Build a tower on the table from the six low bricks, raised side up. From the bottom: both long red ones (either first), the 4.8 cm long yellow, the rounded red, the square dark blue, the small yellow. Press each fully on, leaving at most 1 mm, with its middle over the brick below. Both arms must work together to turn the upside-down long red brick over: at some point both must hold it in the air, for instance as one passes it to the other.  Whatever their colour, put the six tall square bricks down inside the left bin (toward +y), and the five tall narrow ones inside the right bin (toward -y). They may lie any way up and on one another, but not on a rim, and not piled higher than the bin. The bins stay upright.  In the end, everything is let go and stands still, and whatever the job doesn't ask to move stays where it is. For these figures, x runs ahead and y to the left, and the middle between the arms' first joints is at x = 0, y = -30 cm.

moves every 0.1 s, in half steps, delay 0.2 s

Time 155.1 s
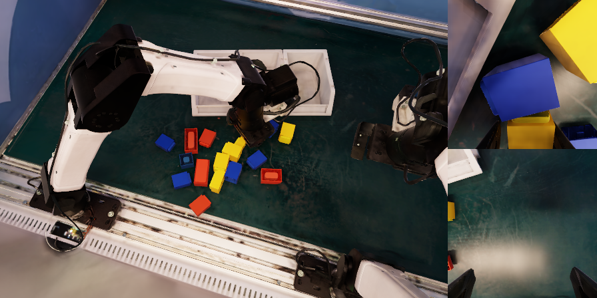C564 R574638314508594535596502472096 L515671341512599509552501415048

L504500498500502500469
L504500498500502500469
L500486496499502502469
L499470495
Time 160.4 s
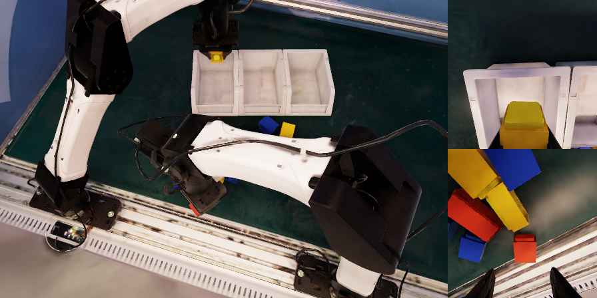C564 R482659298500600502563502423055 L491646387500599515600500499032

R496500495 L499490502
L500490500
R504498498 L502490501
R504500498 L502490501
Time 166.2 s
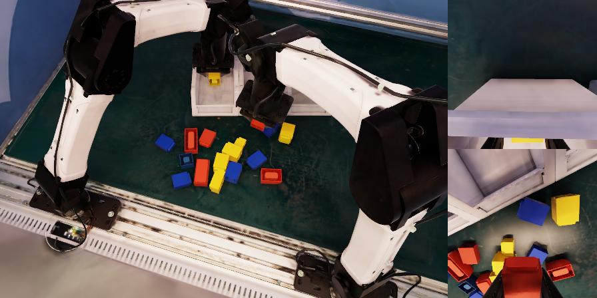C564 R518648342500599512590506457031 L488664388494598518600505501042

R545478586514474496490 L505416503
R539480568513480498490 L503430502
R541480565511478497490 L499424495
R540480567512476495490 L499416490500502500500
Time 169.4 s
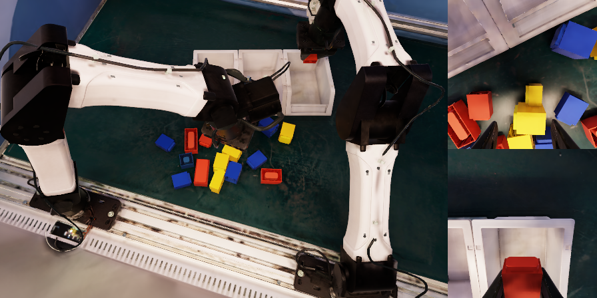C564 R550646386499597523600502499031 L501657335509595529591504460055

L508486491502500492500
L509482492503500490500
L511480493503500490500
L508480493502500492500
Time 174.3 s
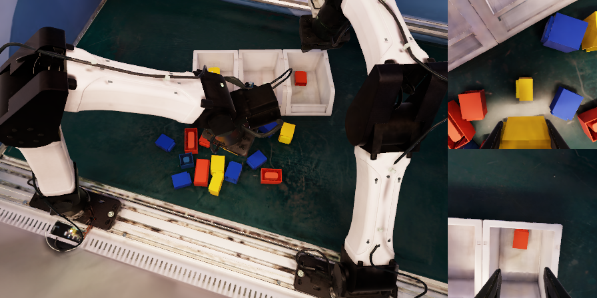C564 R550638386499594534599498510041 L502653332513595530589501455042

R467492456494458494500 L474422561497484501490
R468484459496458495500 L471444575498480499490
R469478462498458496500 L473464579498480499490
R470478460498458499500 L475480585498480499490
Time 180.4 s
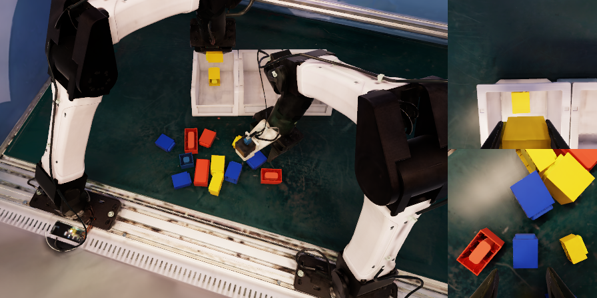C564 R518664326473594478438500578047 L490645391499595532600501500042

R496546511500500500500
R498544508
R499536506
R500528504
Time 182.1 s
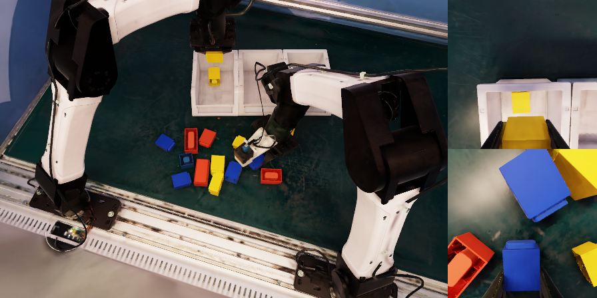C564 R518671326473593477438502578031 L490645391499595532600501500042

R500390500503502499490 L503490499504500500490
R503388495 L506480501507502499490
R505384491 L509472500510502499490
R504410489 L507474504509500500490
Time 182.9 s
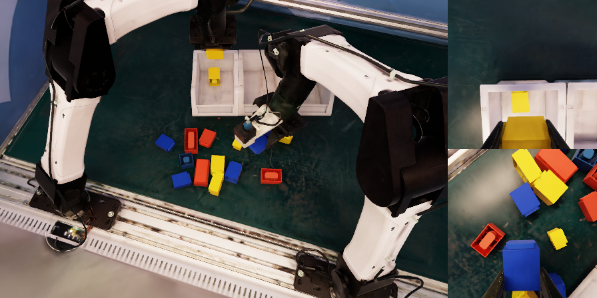C564 R518648328473594478440502580031 L490642391499593537600501500042

R537470528501554482490 L503526518518498501490
R539474536504558481490 L499550522513496501490
R539474541505560482490 L500568525509498500490
R537476544507560483490 L500580525507498499490
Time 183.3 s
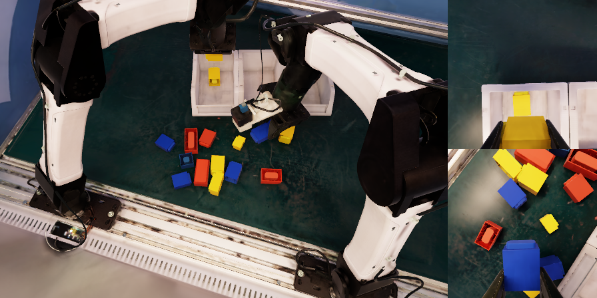C564 R520645332475595483459506591031 L489644391499590543600502500042

R537478549509560484490 L503574520506498501490
R537478553511562485490 L497570517502498504490
R536480555511562488490 L495558513501498505490
R536482555511562488490 L492552509501498507490
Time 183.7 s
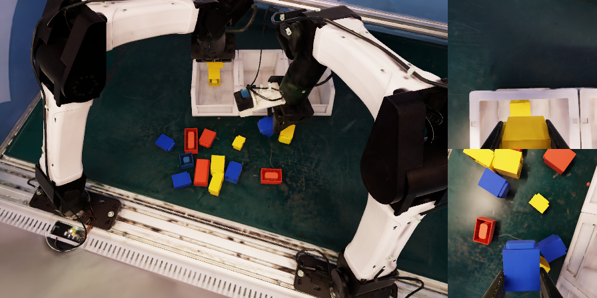C564 R524645336478597489485508599031 L490651392500589545600500500042

R535484557511562488490 L491546508500498509514
R535484557513562489490 L491544508500498509511
R535486559512562491490 L488544505498498508510
R536486558512562491490 L489544503497500510500
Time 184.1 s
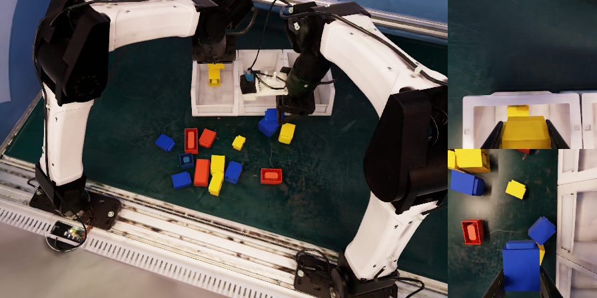C564 R528644341480598496513507599031 L490652392500589546600499500053

R537486560514562492490 L487526499495500509500
R535484559516562493490 L487504499495500509500
R534482558515560495490 L482472499496500507500
R534482558516558496490 L481442501499500506500
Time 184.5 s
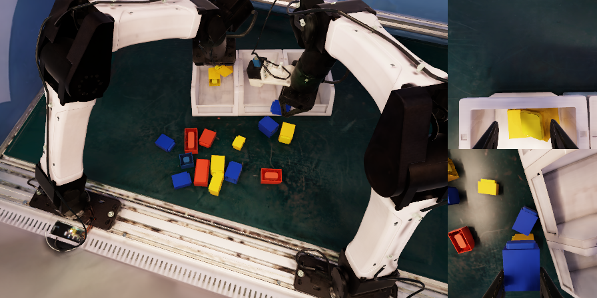C564 R532645346484599502539505592031 L490654392499589545600501500053

R529482554516548496490 L485434503
R529482551515544497490 L461436496499500502500
R527482550515544497490 L434440490500502500500
R528480553517544498490 L421446489
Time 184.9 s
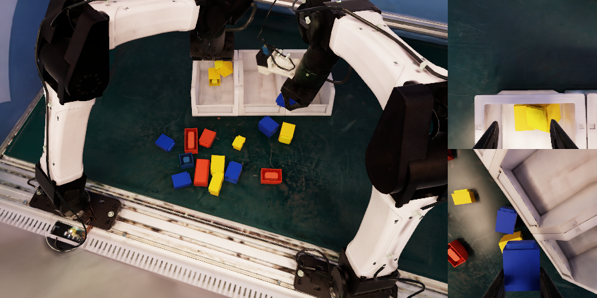C564 R535645350486599507559502581031 L488648392497590544600503501053

R528480553517544498490 L412464484497504498500
R527478554519544499490 L417482480495506497500
R528478555519544499490 L418496479492506498500
R528478555519544499490 L421496480495508497500
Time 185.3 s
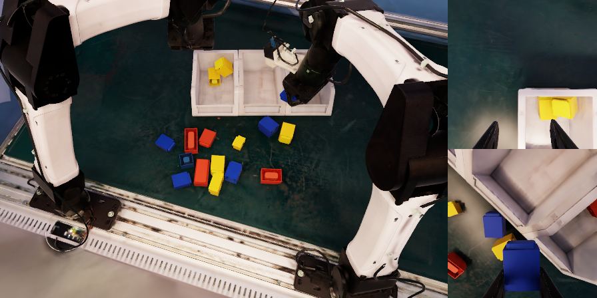C564 R538646354488599511572501569031 L473641391496590544600503503053

R530476556521544500490 L425492482496508495500
R530476556521544500490 L426492481496510495500
R525474549519534499490 L452492487498510496500
R524476551519534499490 L455496486496510495500
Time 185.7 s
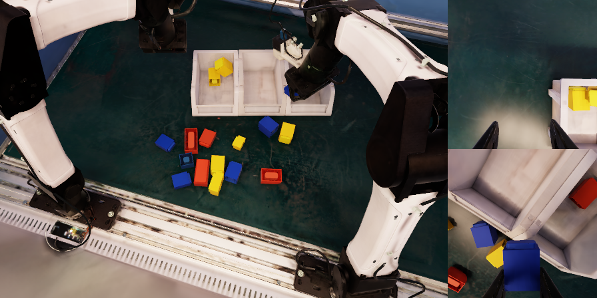C564 R540646357489598515584500555031 L458640388496591540600503503053

R526474552521534500490 L447500484495510497500
R528474555521540500490 L431502477492508498500
R526474552521532500490 L447498484495506497500
R526474552521534500490 L450496483495508497500
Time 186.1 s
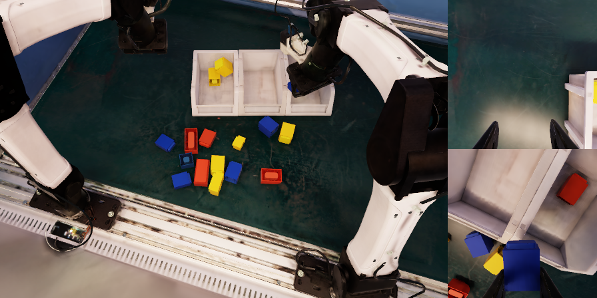C564 R542646360491598518590500543031 L447639386497592538600503502053

R526474552521536500490 L444500477492510498500
R528472555522540501490 L427504470489510499500
R526472552521532500490 L445504476492508498500
R528472553522532501490 L449502476492510498500
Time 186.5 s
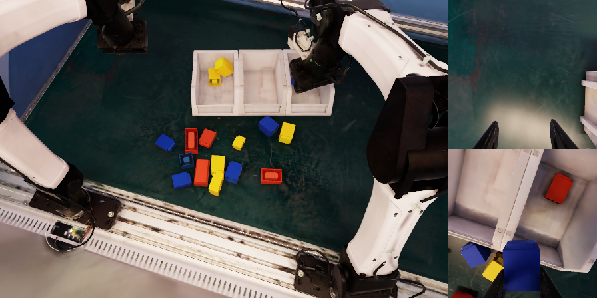C564 R543647362493597521595501530031 L436638385497593537600502502053

R528470555523534499490 L449504476493512496500
R528470555523536499490 L441504474492512498500
R527470550521530500490 L453504478495510497500
R525472549522528501490 L467502481495512497500
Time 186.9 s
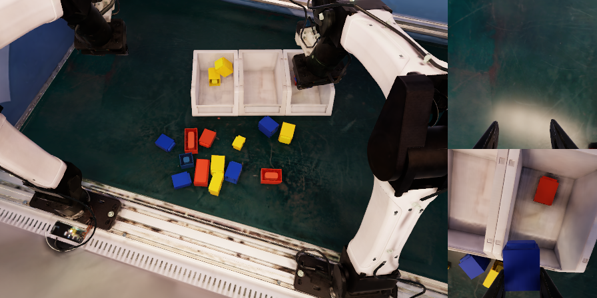C564 R545647365494597524598501518031 L425637382498594535600502502053

R525472549522524501490 L475506483493510496500
R523472548522524498490 L477506484493510496500
R522476542520522497490 L477506484495508497500
R521478540520520497490 L486504485496508495500
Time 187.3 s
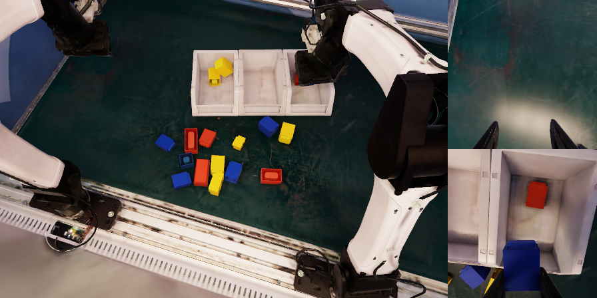C564 R546647367495596527600503509031 L418636381498594534600502501053

R519476539518516497490 L494504487498508496500
R520482534515512497490 L497506489498506496500
R520490530514510496490 L497506489496506495500
R518494529514510496490 L493506489496504495500
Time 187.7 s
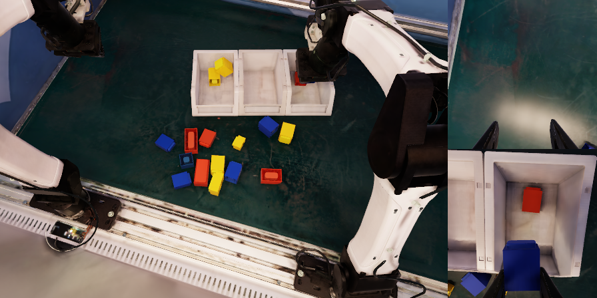C564 R547647368496596529600503505031 L415636381498594533600502499053

R519498527514510496490 L490504490498504496500
R518498524514510496490 L496504491499504495500
R518492524514510496490 L502504492499506495500
R517486526514510496490 L507504492499506495500
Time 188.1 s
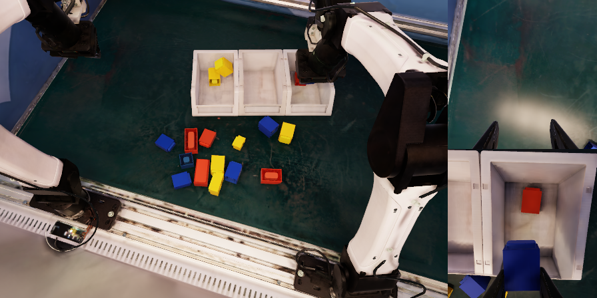C564 R547649368496596529600503504031 L413636380498594533600502499053

R518482529514508496490 L507506492498504496500
R519482527514508496490 L507506492498504496500
R519482527514508496490 L507506492
R517482523511506497490 L506504494
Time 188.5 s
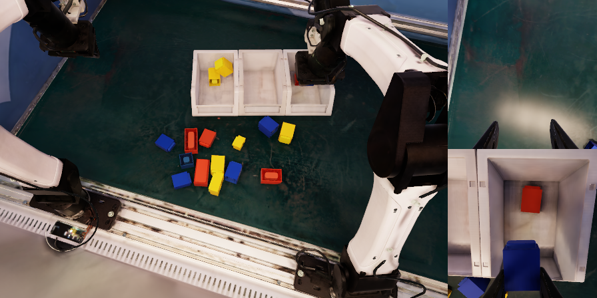C564 R548649369497595530600503502031 L413636380500595533600501498053

R511484518508504498490 L505502496
R503486511505502499490
R500488509
R498488508
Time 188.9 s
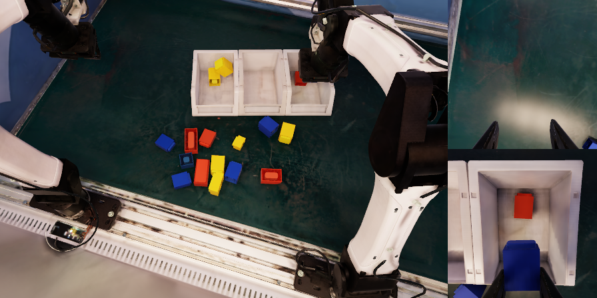C564 R549649371498594533600502500031 L414636379501595532600500497053

R497490505
R498494503
hold
hold
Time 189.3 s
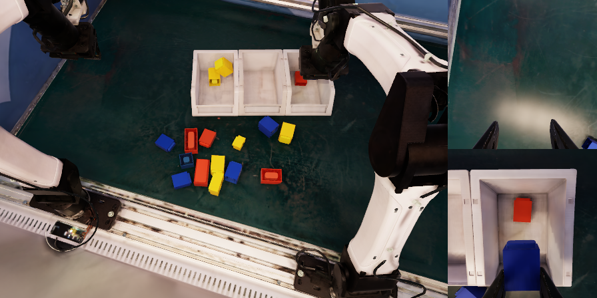C564 R550647372499594534600501500031 L414636379501595532600500497053

hold
R498488492493500501490
R499476486487500499490
R500484479475500500490
R502508469462500499490
R502530464459500500490
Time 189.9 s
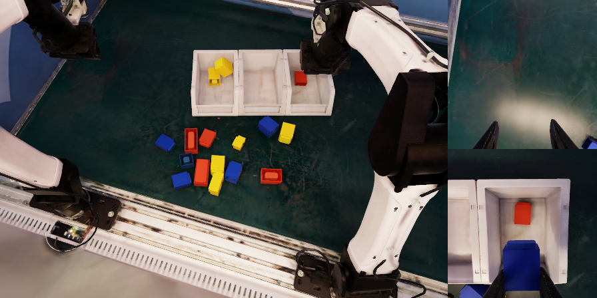C564 R549641374499594535600501500031 L414636379501595532600500497053

R501536462463500500490
R501550466474500501490
R499558477484500500490
R499580486490500501490
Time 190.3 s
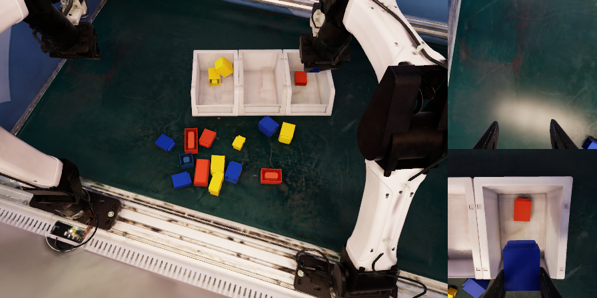C564 R550644373500597523600501500031 L414636379501595532600500497053

R500604488490500501490
R499586493492500502490
R500576500
R500570504
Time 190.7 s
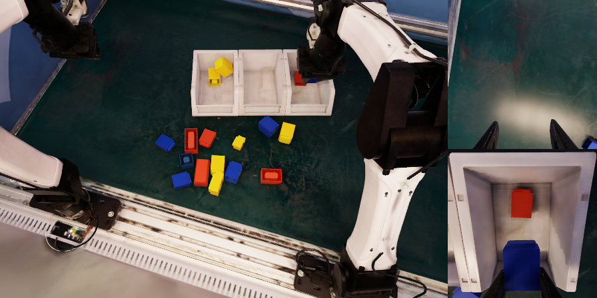C564 R550655372500598520600500500031 L414636379501595532600500497053

R500566496495500501490
R501566487490500501490
R500550484490500501490
R503536483492500502490
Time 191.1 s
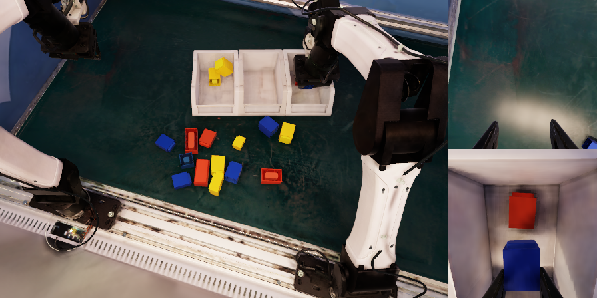C564 R549661374500598521600500500031 L414636379501595532600500497053

R501528482492500502514
R502526480490500501511
R501526478490500501509
R502526476488500500500
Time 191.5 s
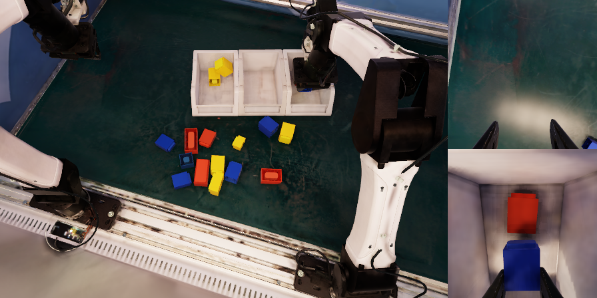C564 R549663374500598521600500500042 L414636379501595532600500497053

R500510475487500502500
R500486479490500501500
R501442482492500502500
R499404490
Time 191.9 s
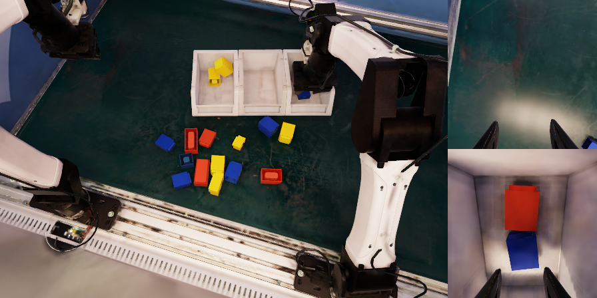C564 R550665372500598517600500499041 L414636379501595532600500497053

R496364495
R493346489499498502500
R467378470497490501507
R440416452495480501507
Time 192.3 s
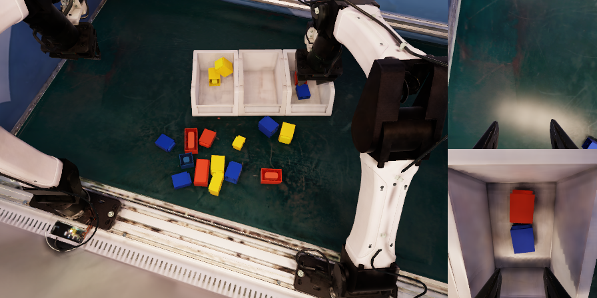C564 R550650374499598519600501499041 L414636379501595532600500497053

R425454441492476502500
R407468445496470502500
R406472451502468504500
R407478456506468506500
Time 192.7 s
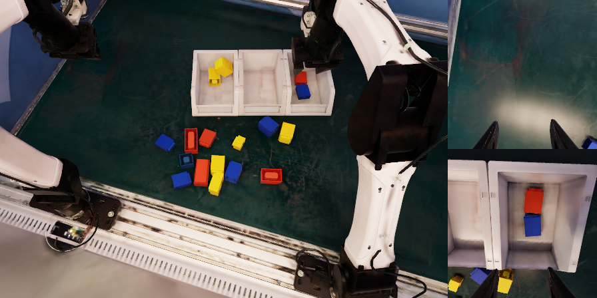C564 R541643370497599516600502507047 L414636379501595532600500497053

R432474478510476506500
R431474484513476505500
R426476485515474506500
R412478477517470507500
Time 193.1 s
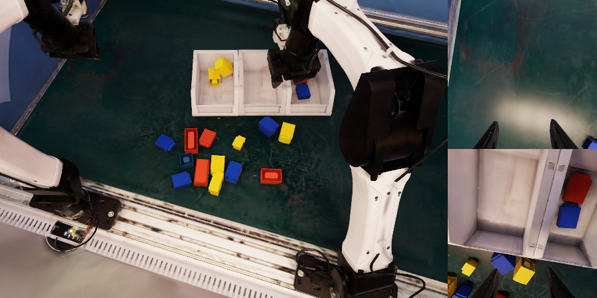C564 R530645364494599513598503520047 L414636379501595532600500497053

R425474482514474508500
R425474482514474508500
R423474481516474509500
R414482474514470508500
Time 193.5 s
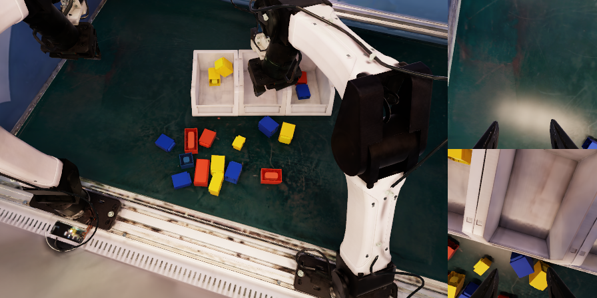C564 R519647360491599514595504532047 L414636379501595532600500497053

R425476478512474507500
R422474479514474508500
R423478477514474508500
R414484469514472508500
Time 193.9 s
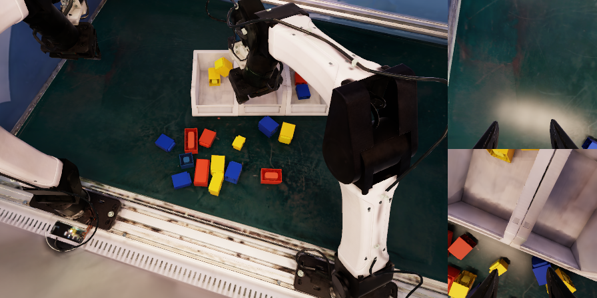C564 R508650357487598515590505543047 L414636379501595532600500497053

R426478476512476507500
R425476478514476508500
R424478480514474508500
R414484474514470508500
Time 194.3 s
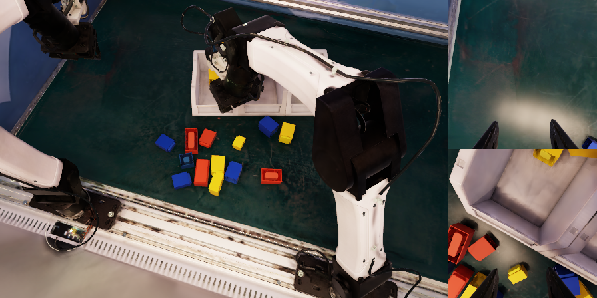C564 R497652352485598516585505553047 L414636379501595532600500497053

R427486475512474507500
R427492475510474506500
R427500475509474505500
R413504471510472506500
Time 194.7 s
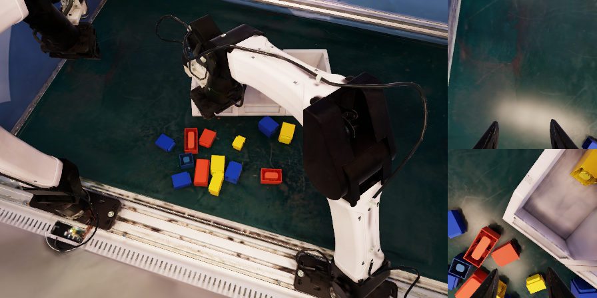C564 R486652348480596518578504563047 L414636379501595532600500497053

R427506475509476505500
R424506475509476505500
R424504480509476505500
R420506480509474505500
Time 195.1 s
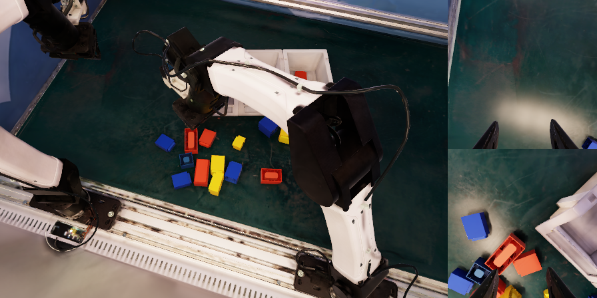C564 R476654344477596518570503571047 L414636379501595532600500497053

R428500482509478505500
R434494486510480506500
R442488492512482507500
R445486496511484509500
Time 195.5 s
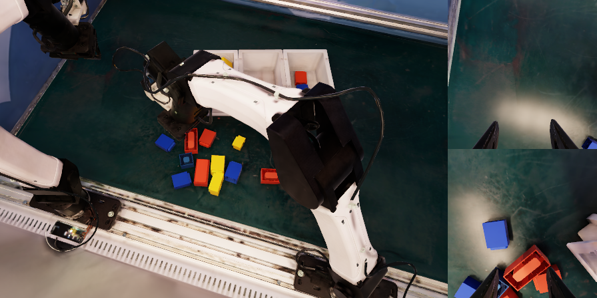C564 R467657339476596516562503578047 L414636379501595532600500497053

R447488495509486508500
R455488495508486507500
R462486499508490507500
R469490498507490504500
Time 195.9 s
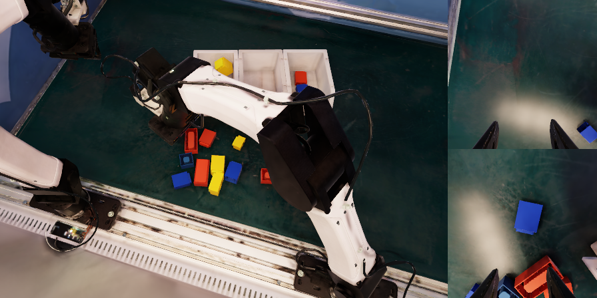C564 R462658338474595517558502581047 L414636379501595532600500497053

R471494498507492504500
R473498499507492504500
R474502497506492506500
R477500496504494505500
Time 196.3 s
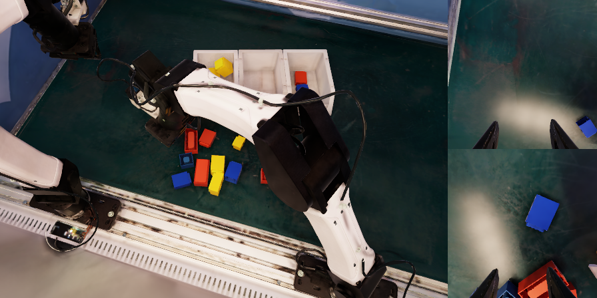C564 R461659338473595517557501582047 L414636379501595532600500497053

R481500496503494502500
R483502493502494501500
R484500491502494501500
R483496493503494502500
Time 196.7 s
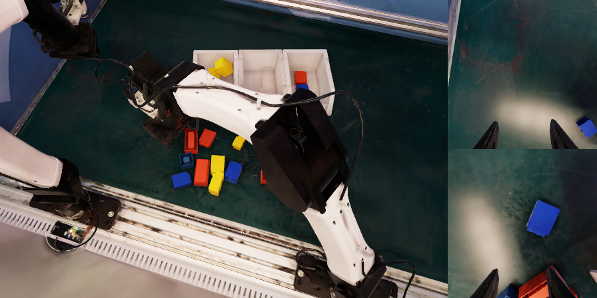C564 R460660338472594518556501583047 L414636379501595532600500497053

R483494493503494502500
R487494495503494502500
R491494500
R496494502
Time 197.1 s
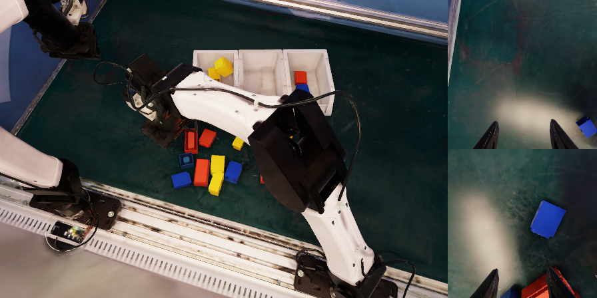C564 R458660337472594517555501584047 L414636379501595532600500497053

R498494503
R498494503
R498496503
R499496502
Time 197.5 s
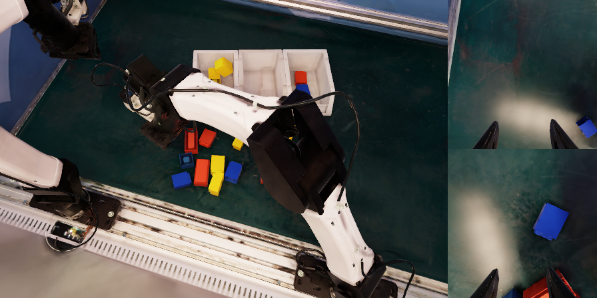C564 R458660337471594518554500584047 L414636379501595532600500497053

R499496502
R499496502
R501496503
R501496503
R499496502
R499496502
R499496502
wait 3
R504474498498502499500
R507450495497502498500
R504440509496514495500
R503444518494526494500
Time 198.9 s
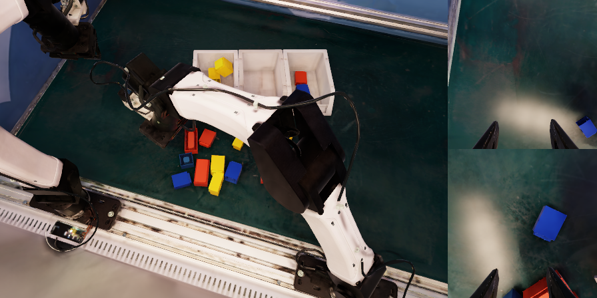C564 R457657338470594519554500584047 L414636379501595532600500497053

R503476532494540494500
R508522534489548491500
R511552536486554488500
R508554539487554490500
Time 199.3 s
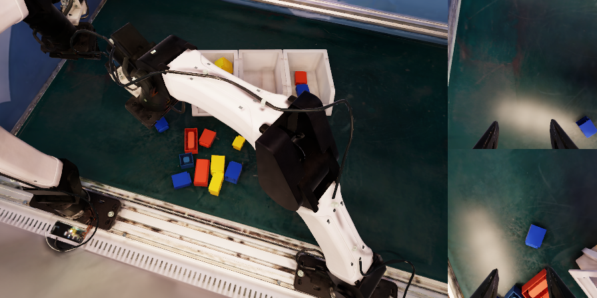C564 R452645344469591525564501577047 L414636379501595532600500497053

R510536527492542493500
R514532520494534494500
R514532515496526495500
R509536517498522496500
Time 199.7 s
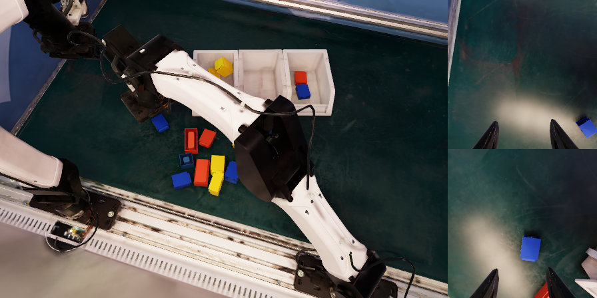C564 R451650349475593528578502563047 L414636379501595532600500497053

R508540514498518496500
R508536509499514495500
R508532509499510497500
R507530508499508497500
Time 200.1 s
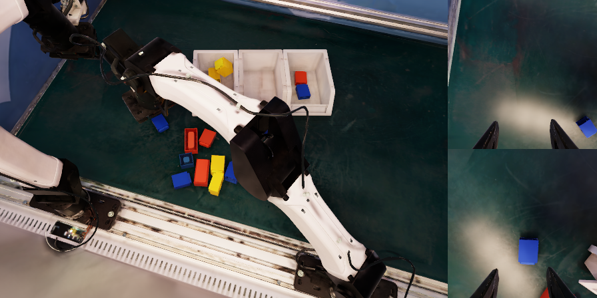C564 R451654351478593528582502557047 L414636379501595532600500497053

R508534507499508497500
R511540501499506495500
R513540501497506494500
R512530502499506495500
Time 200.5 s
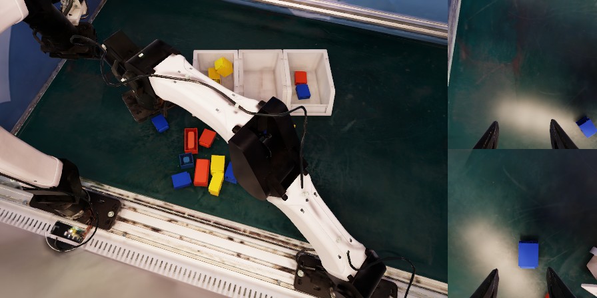C564 R450655351478593529583503556047 L414636379501595532600500497053

R511522504500506496500
R510524503499506495500
R512524502499504495500
R512522502499504495500
